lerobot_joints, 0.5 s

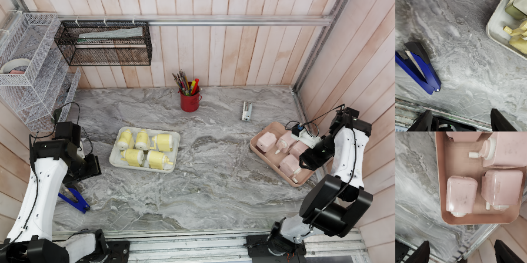R joints -32 88 80 -77 -8 -69, 252 -432 163, 16 9 -98, 60 -80 2, 72. L joints 5 68 65 -76 -2 -15, 217 330 168, 17 6 -98, 34 -94 0, 66. Camera -125 -12 932, 55 -3 -83, -4 -100 1
{"right_j1.pos": -31.9, "right_j2.pos": 87.9, "right_j3.pos": 79.8, "right_j4.pos": -77.2, "right_j5.pos": -8.5, "right_j6.pos": -68.5, "right_grip.pos": 77, "left_j1.pos": 4.7, "left_j2.pos": 68.0, "left_j3.pos": 65.0, "left_j4.pos": -76.1, "left_j5.pos": -2.1, "left_j6.pos": -14.7, "left_grip.pos": 70}

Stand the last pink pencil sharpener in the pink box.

{"right_j1.pos": -32.3, "right_j2.pos": 85.6, "right_j3.pos": 78.4, "right_j4.pos": -78.9, "right_j5.pos": -8.6, "right_j6.pos": -69.2, "right_grip.pos": 78, "left_j1.pos": 4.7, "left_j2.pos": 68.0, "left_j3.pos": 65.0, "left_j4.pos": -76.1, "left_j5.pos": -2.1, "left_j6.pos": -14.7, "left_grip.pos": 71}
